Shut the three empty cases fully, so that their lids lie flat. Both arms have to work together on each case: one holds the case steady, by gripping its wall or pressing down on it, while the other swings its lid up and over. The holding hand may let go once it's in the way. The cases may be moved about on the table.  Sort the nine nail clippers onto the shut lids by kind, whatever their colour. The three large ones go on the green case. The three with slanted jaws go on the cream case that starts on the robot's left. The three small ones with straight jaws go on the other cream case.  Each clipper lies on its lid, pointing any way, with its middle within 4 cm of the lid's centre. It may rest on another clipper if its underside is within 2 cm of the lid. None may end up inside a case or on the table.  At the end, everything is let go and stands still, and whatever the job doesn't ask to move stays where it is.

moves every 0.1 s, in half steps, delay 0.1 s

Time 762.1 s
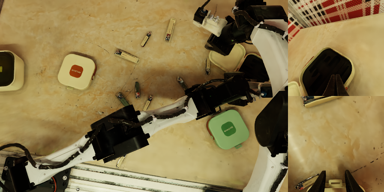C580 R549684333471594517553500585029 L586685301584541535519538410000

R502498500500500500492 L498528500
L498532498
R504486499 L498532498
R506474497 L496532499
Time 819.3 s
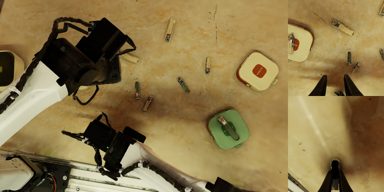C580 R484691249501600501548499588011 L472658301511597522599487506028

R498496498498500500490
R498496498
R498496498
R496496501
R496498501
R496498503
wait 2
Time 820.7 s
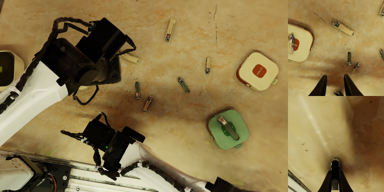C580 R483690249501600500548500588011 L472658301511597522599487506028

R529412517502514502490
R540406520503518504490
R558420533503522504490
R571438539505522503490
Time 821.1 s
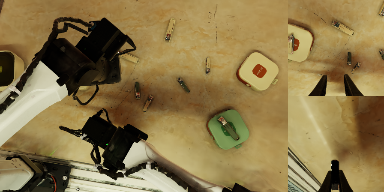C580 R486681251502600499551500586011 L472658301511597522599487506028

R582454541502524502490
R569472527502516500490
R571482524502516500490
R574488528502516500490
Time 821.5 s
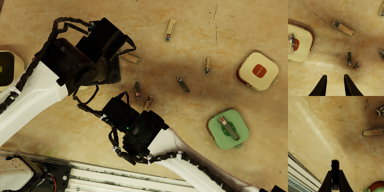C580 R496675258501600499562500579011 L472658301511597522599487506028

R583488535502518500490
R567486533504514501490
R566486531505514503490
R570488531504516501490
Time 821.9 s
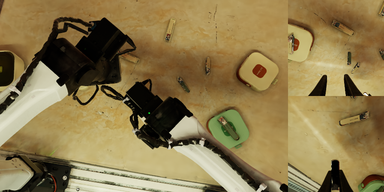C580 R507675264502600498569500572011 L472658301511597522599487506028

R579488537504518501490
R564488532505516503490
R566488529507516503490
R568490529507516503490
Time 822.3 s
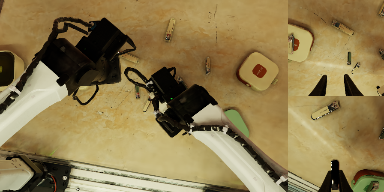C580 R518675269502600498576500565011 L472658301511597522599487506028

R577490536506518501490
R564490532506516501490
R564490530504516501490 L514500500500498498500
R567490533506516501490 L528500499498496498500
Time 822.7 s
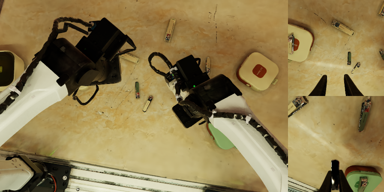C580 R529675275502600497583500556011 L472658301511597522599487506028

R576490540506520501490 L542500497497494496500
R563490534506516501490 L534502496498494498500
R559490537506514501490 L539502493495490497500
R562490542506516501490 L550500494495486497500
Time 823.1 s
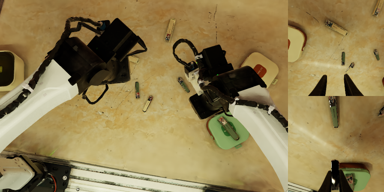C580 R540675280501600497588500547011 L478658301513597522599485508028

R573492548506518501490 L563500491493482495500
R561498536502516500490 L547504488493484497500
R560500532502516500490 L547506488491482497500
R563500534500516500490 L551504489489478498500
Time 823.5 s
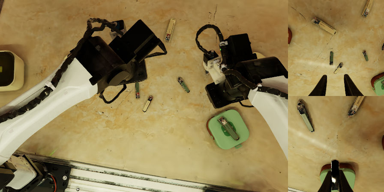C580 R550674287500600500593500538011 L488658301515596522597482514028

R574498542502518500490 L569502490489476496500
R563498534500516498490 L552506485491482497500
R562498530500516498490 L550510481489480498500
R564498530500516498490 L550510483487478498500
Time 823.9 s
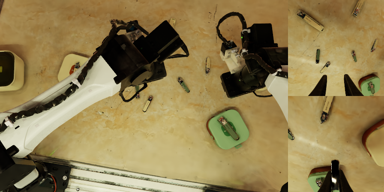C580 R561674293500600500596500528011 L500658301517596521595479522028

R575498536500518498490 L567508489487474494500
R566500527500516498490 L550512485487480498500
R566502527500514498490 L545522480486480498500
R566506527498514498490 L547530480486478498500
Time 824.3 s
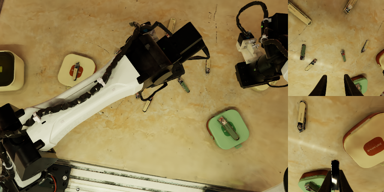C580 R571674299500600500598500519011 L511658301519596521591475532028

R575506536498516498490 L560536482485476496500
R563506526498512498490 L547534480486482498500
R558514519498512498490 L535548480486484498500
R547520512498510498490 L524554484486484498500
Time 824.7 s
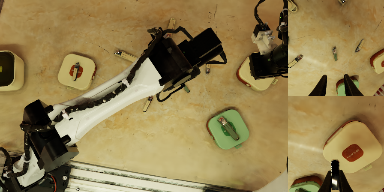C580 R581675305500600500599500512011 L520662300520596519587474541028

R545524517498510498490 L524558488487484498500
R540524518500508498490 L525558490489486498500
R533514513500506498490 L520546488489490498500
R521512506 L512538488491492497500
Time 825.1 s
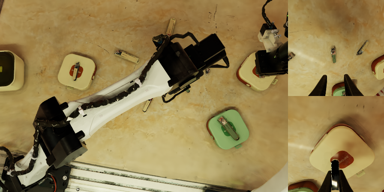C580 R587679307500600498600500508011 L524669300519597517583475549028

R513512506 L506534489494494499500
R511516504 L502538489494496499500
R510520500 L500540488492498501500
R510522500 L498540486492498501500
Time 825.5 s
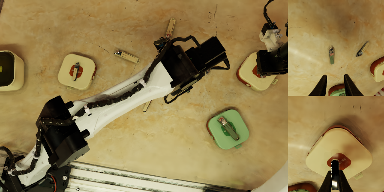C580 R588680308500600498600500507011 L525672300521596517581473552028

R510522498502504498490 L498538488492498501500
R511526496 L496540487492498503500
R511524494 L498536488492498503500
R510518496 L496532489492498503500
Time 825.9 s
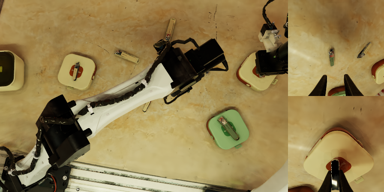C580 R588682309500600499600500507011 L526675300522596517580472553028

R509516494 L494532487493500505500
R509514492 L491528485493500505500
R509514492 L491526485493500505500
R509512492 L491526485493502505500
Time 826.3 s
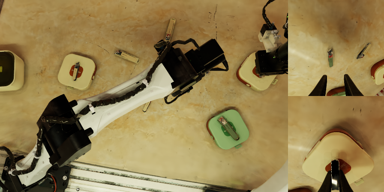C580 R588683309500600500600500507011 L527675300522596517579472554028

R507510495 L491526485493502505500
R505508495 L492522487495502505500
R504504499 L494516491
L499506494
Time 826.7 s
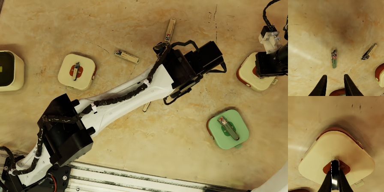C580 R589684308500600499600500506011 L525678299521597515580475554028

hold
hold
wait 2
R500498500500500500514 L503510504500498500500
R500498500500500500508 L507522505500496500500
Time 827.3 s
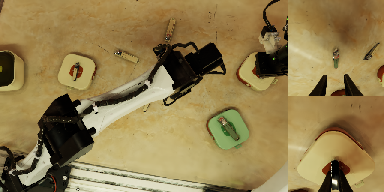C580 R589684308501600499600500506011 L525679298520597514580476554028

R500482500500500500506 L512536508500494500500
R500466500 L514546510500492500500
R500446502 L514542510500494500500
R501436504 L512530510
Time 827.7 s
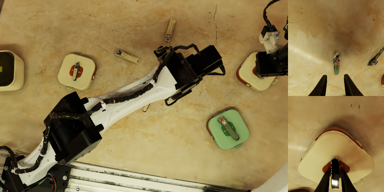C580 R589683308501600499600499506019 L526685298519597513579477556028

R500434500 L510518510
R499444494 L510506510503498495500
R499450492 L510502509503498495500
R497452492 L507504507
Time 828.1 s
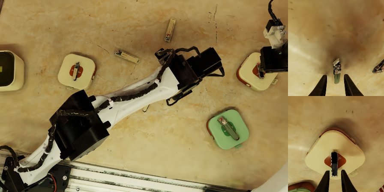C580 R589677309501600499600499506019 L528689299519597513579477557028

R497450496 L503506506
R500450498 L501510504
R500452498 L499512504
R498452498 L499510504
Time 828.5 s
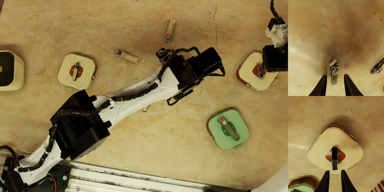C580 R589674309500600498600500506019 L529690300520597514578475557028

R498454498 L499508504
R500458498 L498506502
R500466498 L496504503
R498470498 L496504503
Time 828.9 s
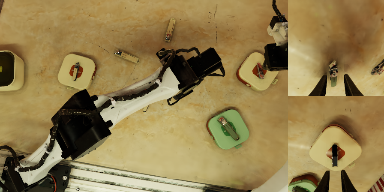C580 R589672309500600498600500506019 L529690300521597514578475557028

R500470500 L496504503
R500470500 L496504501
R500470500 L496504503
R500470502 L496502503
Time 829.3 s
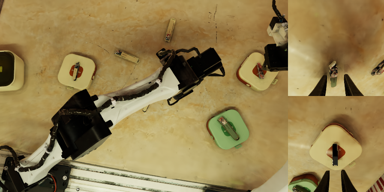C580 R589672308500600497600500506019 L529691300520597514578475557028

R500472502 L496502501
R500478502
R500488502
hold
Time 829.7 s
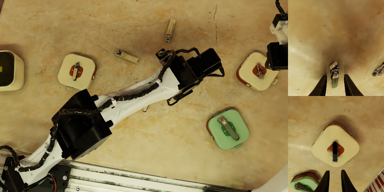C580 R589668309501600500600499506019 L529691300520597514578476557028

R500504500
R500506500
R500506500
R500506500
R500506500
R500506500
R500506500
R500506500
R500506500
R500504500
R500504500
R500506500
R500504500
R500504500
R481504497498500502514 L500500502502500502471
R465504496498500500514 L500500502502500502471
